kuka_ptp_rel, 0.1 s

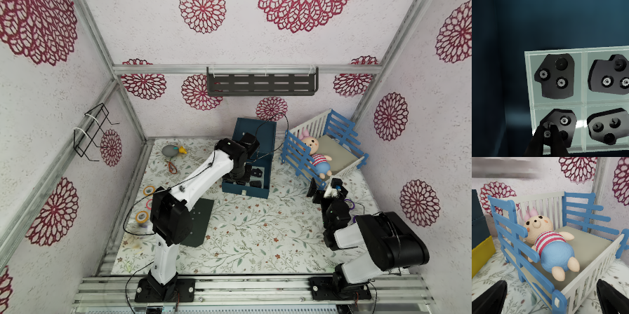R joints 6 90 9 78 15 2, 357 -311 143, 99 -15 -4, -15 -99 -1, 94. L joints -38 115 114 -75 -7 -26, 353 48 180, 27 -6 -96, -20 -98 1, 6. Camera -116 62 882, 64 -1 -77, -1 -100 0

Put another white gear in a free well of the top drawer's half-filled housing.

L: PTP_REL {A1 0.34, A2 0.36, A3 -0.10, A4 0.23, A5 0.59, A6 0.73}
L: GRIP(0.0)
